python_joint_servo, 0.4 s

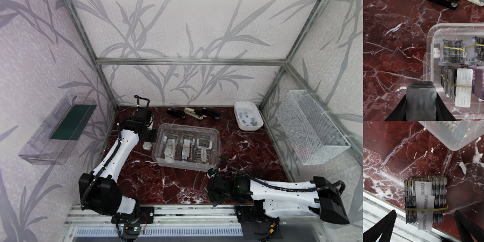R joints 73 67 36 -47 12 41, 92 -113 51, 25 15 -96, 51 -86 0, 93. L joints -12 83 75 -57 -3 -5, 337 236 186, 43 -6 -90, -13 -99 0, 37. Camera -120 76 883, 63 -1 -77, -1 -100 1
right.servo_j([1.266, 1.166, 0.631, -0.819, 0.205, 0.720])
right.gripper.move(0.093)
left.servo_j([-0.211, 1.445, 1.317, -0.995, -0.047, -0.081])
left.gripper.move(0.037)

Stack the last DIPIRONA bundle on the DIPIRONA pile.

right.servo_j([1.272, 1.207, 0.565, -0.703, 0.209, 0.732])
left.gripper.move(0.023)
